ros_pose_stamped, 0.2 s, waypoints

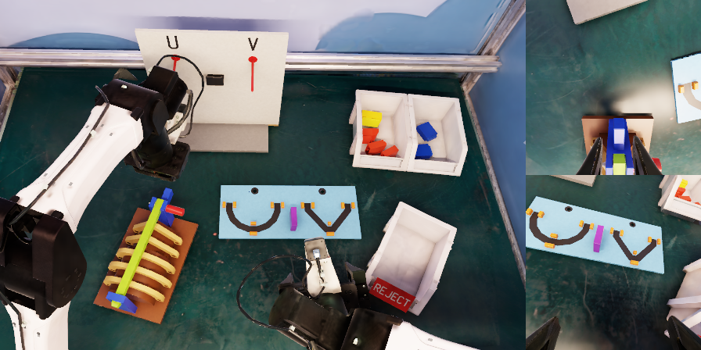R 210 -136 95, 75 -3 -66, 12 -98 18, 96. L 407 153 117, 8 -1 -100, -28 -96 -1, 28. Camera -2 -3 859, 48 -4 -88, -2 -100 3
right_pose: {position: {x: 0.2098, y: -0.1357, z: 0.0948}, orientation: {x: 0.907, y: 0.091, z: 0.407, w: 0.059}}
right_gripper: {position: 0.0962}
left_pose: {position: {x: 0.4067, y: 0.1532, z: 0.1169}, orientation: {x: 0.989, y: -0.141, z: 0.043, w: 0.001}}
left_gripper: {position: 0.0283}

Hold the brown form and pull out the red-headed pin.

right_pose: {position: {x: 0.2323, y: -0.0868, z: 0.1063}, orientation: {x: 0.869, y: 0.197, z: 0.453, w: 0.031}}
right_gripper: {position: 0.0969}
left_pose: {position: {x: 0.3894, y: 0.1550, z: 0.1111}, orientation: {x: 0.989, y: -0.146, z: -0.003, w: -0.002}}
left_gripper: {position: 0.0269}
